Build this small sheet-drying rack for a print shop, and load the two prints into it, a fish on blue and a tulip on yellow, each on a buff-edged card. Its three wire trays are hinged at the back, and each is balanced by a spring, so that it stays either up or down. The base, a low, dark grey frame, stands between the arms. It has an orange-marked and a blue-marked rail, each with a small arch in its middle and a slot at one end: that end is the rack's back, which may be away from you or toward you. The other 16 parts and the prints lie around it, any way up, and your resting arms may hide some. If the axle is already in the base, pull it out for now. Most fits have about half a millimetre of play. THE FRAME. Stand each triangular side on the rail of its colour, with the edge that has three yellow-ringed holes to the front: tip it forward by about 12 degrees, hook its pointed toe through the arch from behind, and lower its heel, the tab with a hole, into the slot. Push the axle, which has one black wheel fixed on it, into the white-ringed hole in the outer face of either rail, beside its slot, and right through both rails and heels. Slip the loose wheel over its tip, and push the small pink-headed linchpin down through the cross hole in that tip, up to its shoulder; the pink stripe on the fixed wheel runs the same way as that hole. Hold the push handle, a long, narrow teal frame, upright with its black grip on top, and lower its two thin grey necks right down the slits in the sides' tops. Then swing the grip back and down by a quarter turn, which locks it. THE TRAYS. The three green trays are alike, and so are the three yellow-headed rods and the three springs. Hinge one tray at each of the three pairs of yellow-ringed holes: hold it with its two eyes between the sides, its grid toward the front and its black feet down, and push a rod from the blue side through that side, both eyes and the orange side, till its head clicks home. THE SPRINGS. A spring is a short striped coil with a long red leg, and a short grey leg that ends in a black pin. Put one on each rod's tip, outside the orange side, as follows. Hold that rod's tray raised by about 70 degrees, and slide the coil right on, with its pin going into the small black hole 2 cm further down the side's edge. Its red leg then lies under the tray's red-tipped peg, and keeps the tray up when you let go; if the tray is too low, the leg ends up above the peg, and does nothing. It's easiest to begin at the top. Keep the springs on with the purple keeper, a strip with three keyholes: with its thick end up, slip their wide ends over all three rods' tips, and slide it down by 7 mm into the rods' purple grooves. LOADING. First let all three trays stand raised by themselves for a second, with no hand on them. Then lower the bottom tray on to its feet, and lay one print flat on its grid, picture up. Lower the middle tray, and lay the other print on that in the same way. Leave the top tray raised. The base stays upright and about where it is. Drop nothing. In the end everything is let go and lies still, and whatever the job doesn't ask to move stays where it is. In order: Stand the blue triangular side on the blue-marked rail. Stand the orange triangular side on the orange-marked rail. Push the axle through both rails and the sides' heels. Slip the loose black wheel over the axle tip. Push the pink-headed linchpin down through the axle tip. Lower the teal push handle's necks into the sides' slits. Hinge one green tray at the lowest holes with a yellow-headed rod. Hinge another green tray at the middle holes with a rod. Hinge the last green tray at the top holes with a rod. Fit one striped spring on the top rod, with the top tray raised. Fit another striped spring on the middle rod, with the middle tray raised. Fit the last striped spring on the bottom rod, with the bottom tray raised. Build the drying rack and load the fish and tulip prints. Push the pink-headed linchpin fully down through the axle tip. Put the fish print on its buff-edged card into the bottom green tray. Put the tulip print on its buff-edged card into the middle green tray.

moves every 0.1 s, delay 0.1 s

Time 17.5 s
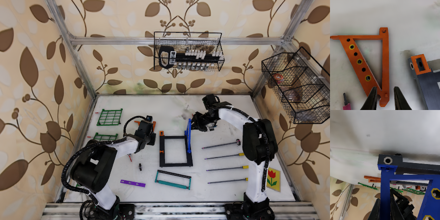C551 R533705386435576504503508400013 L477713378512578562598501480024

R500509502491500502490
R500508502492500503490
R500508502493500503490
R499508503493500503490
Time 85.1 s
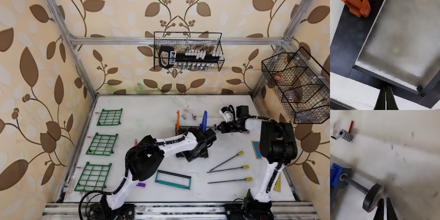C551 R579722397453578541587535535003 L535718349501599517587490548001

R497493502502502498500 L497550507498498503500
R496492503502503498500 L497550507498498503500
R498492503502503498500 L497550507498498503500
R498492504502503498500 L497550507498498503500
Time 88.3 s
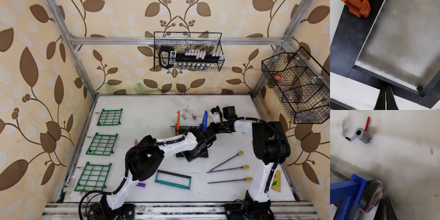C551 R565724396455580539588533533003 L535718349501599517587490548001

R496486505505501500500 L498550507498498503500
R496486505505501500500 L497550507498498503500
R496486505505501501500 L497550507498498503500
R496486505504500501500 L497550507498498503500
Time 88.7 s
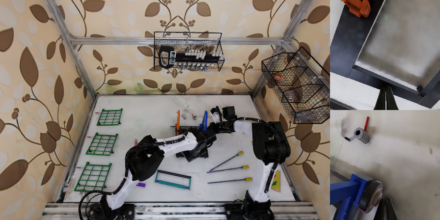C551 R565723396456580541589532532003 L535718349501599517587490548001

R496487505504499501500 L497550507498498503500
R496491504503499501500 L497550507498498503500
R496494503 L497550507498498503500
R496496503 L497550507498498503500
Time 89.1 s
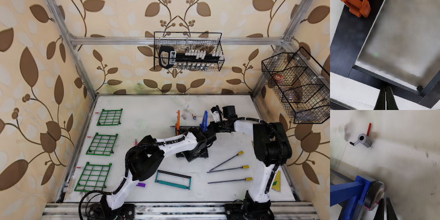C551 R565721397457580542589531533002 L535718349501599517587490548001

R497496503 L497550507498498503500
R497496503 L497550507498498503500
R497496503 L497550507498498503500
R497496503 L497550507498498503500
R497496502 L498550507498498503500
R497496502 L497550507498498503500
R497496502 L497550507498498503500
R500500500500500500500 L497550507498498503500
L498550507498498503500
L497550507498498503500
L497550507498498503500
R504499498 L494545505497498505500
R508499496499499500500 L491539503496498506500
R512497495 L492531503497498506500
R517496494 L492522503497498506500
R520497494 L495518505498498504500
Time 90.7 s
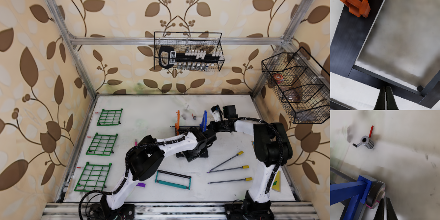C551 R564719397454578543588532535002 L535718349501599517587491548001

R523502495497503498500 L499513507499498503500
R525510493495505496500 L499513507
R527516492493506495500 L498513507
R526517491493506494500 L498513507
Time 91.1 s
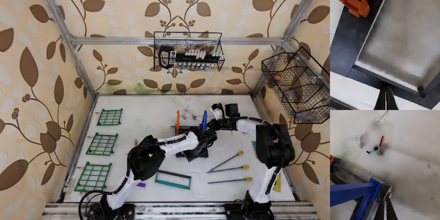C551 R563715398450574544585534540002 L535718350499599516587493548001

R525518491493506494500 L498513507
R524518491493507494500 L498513507
R524518491493507494500 L498513507
R522517491493506494500 L498513507
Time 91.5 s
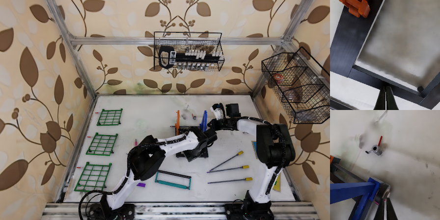C551 R565715398451574545586534538002 L535718350499599516587493548001

R516516491493505495500 L498513507
R509513492495503496500 L498513507
R504510494497501498500 L498513507
R502506497 L498513507
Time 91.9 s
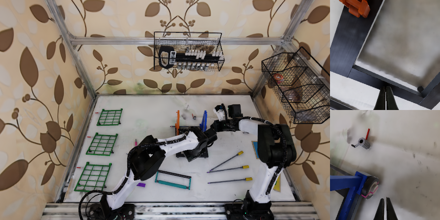C551 R569718396456579543589532533002 L535718350499599516587493548001

R500502500 L498513507
L498513507
L498513507
L493506504498498503500
L488499501497498506500
L489487501497498506500
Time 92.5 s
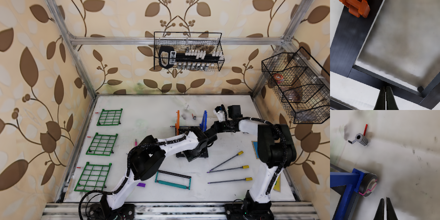C551 R570719395456579542589532533002 L535718350499599516587493548001

L491476502497498505500
L498470504500499501500
L505468505502499497500
L503478503
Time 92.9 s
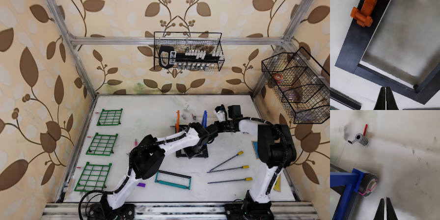C551 R570719395456579543589532533002 L535712352497599515587495549001

L501484501
L500488500
L500489500
L500488500
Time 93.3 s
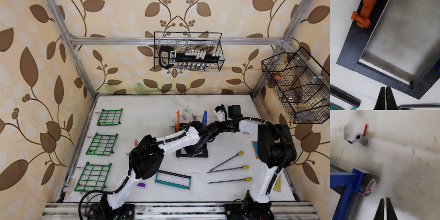C551 R570719395456579543589532533002 L535711352498599515587494549001

L500489500
L501490500
L500492500
L501492500
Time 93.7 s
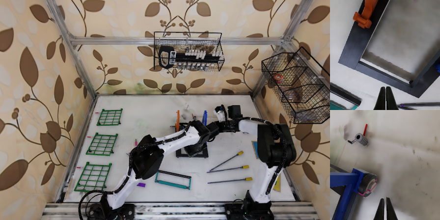C551 R570719395456579542589532533002 L535710352498599515587494549001

L501494500
L501494501
L501495501
L501496500
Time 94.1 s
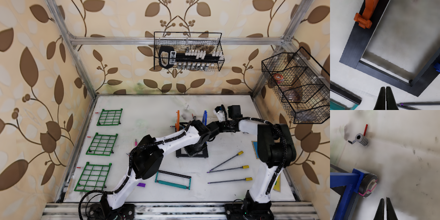C551 R570719396456579542589532533002 L535709352498599515587494549001

L501496500
L500497500
L500498500
hold
L500502500
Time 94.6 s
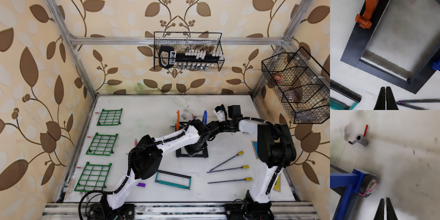C551 R570719396456579543589532533002 L535708352499599516587493549001

L500503500
L500503500
L500503500
L500503500
L500503500
L500503500
L500503500
L499503499499513502528
L498503498498526505528
L496503497496538507515
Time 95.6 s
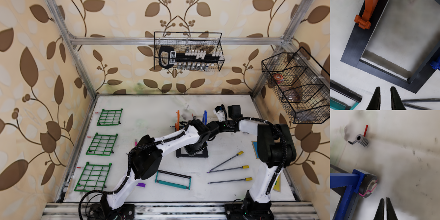C551 R570719396456579543589532533002 L535708352499599516590494543028

L495502497495546507500
L495502496494551507500
L495502495494554507500
L494502494494555507500
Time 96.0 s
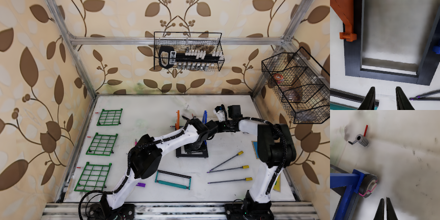C551 R570719396456579543589532533002 L534708352499599514600501501029

L494502493494555507500
L493501493493554506500
L493501493493554506500
L493501493493554505500
